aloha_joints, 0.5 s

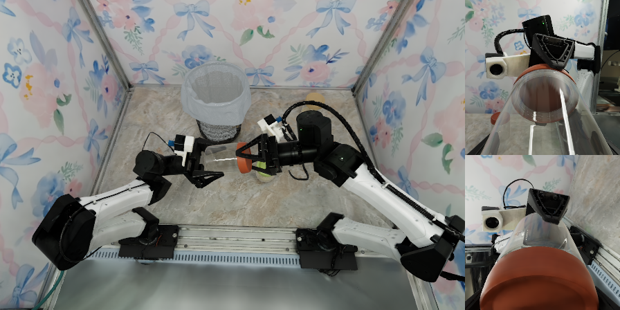R joints 44 55 56 -24 -43 63, 135 -19 330, 1 96 -29, 16 -28 -95, 88. L joints -33 58 16 68 55 -23, 140 51 308, -2 -97 26, -100 3 3, 84. Camera -190 1 884, 52 2 -85, 3 -100 -1
[-0.568, 1.007, 0.282, 1.186, 0.964, -0.394, 0.89, 0.761, 0.957, 0.977, -0.424, -0.759, 1.107, 0.94]

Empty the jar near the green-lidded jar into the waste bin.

[-0.562, 0.993, 0.284, 1.174, 0.971, -0.392, 1.00, 0.755, 0.953, 0.990, -0.456, -0.769, 1.104, 0.51]
